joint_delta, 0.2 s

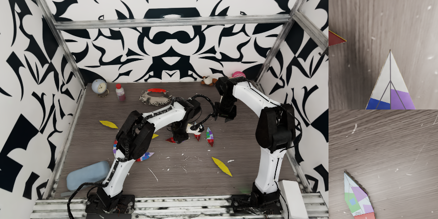R joints 15 118 99 -73 0 28, 378 -206 98, -2 0 -100, -22 -97 0, 48. L joints -45 126 102 -68 0 36, 288 13 59, -4 4 -100, -99 -15 3, 32. Camera -148 70 882, 60 1 -80, 1 -100 -1

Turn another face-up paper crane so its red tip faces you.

L503477514486506112494
